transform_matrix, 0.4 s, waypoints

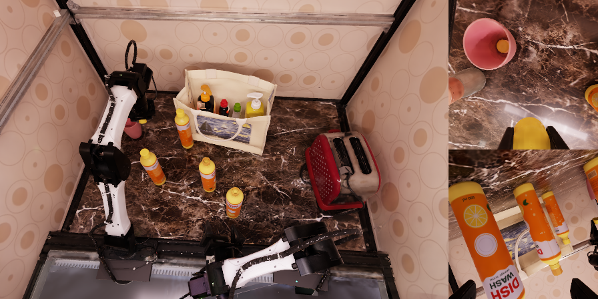R 70 -20 144, 90 17 -40, -1 92 39, 85. L 442 302 200, 17 20 -96, 30 -94 -14, 30. Camera -119 -42 977, 50 3 -87, 6 -100 0
right matrix: -0.436 -0.007 0.900 0.070 0.346 0.922 0.175 -0.020 -0.831 0.388 -0.400 0.144; gripper: 0.085
left matrix: 0.937 0.303 0.173 0.442 0.268 -0.942 0.200 0.302 0.224 -0.141 -0.964 0.200; gripper: 0.030

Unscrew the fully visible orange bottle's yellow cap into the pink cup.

right matrix: -0.371 0.084 0.925 0.065 0.846 0.442 0.299 0.053 -0.383 0.893 -0.235 0.119; gripper: 0.086
left matrix: 0.963 0.181 0.201 0.491 0.177 -0.984 0.039 0.390 0.205 -0.002 -0.979 0.148; gripper: 0.000
